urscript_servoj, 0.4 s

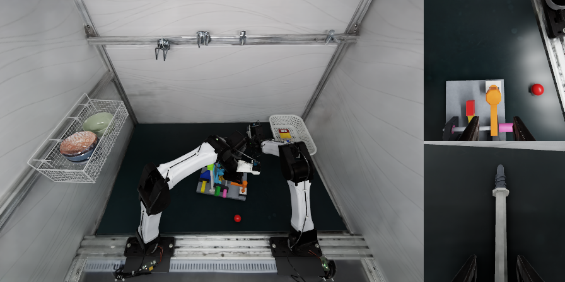R joints 14 131 86 -1 8 7, 568 -197 27, 71 2 -70, 4 -100 1, 39. L joints -51 111 104 -64 24 48, 227 -81 181, -12 -48 -87, -97 22 1, 36. Camera -134 37 862, 65 1 -76, 0 -100 -1
servoj([0.2426, 2.2784, 1.5007, -0.0187, 0.1394, 0.1251]) # right
rq_move(150) # right
servoj([-0.8957, 1.9423, 1.8183, -1.1195, 0.4210, 0.8427]) # left
rq_move(158) # left

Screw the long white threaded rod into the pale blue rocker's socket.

servoj([0.2339, 2.3336, 1.5543, -0.0130, 0.1371, 0.1399]) # right
rq_move(149) # right
rq_move(157) # left
